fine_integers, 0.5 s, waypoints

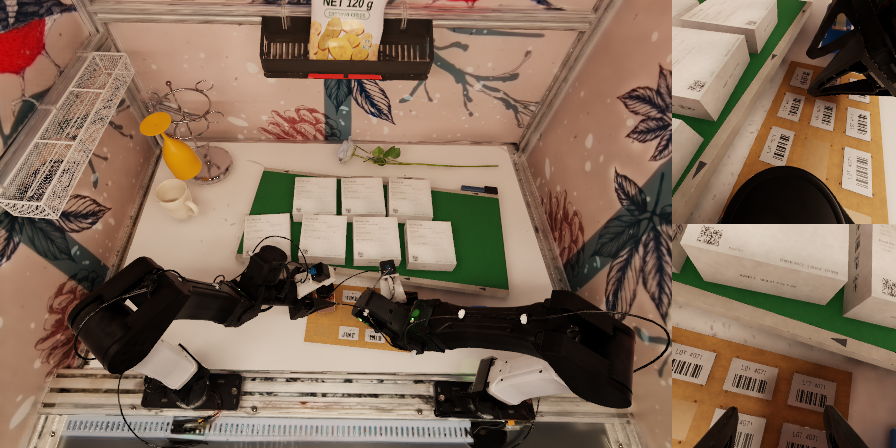R 200 -115 55, 64 1 -77, 16 -98 13, 58. L 208 31 65, 19 -84 -51, -97 -23 0, 43. Camera -128 10 886, 54 1 -84, 3 -100 1
19993,-11545,5478,28783,3064,10471,5839,20758,3056,6480,18041,-14266,10192,4310

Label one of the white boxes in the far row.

21367,-9866,5538,28536,-326,12215,5360,20585,3262,6022,18240,-14265,9956,38
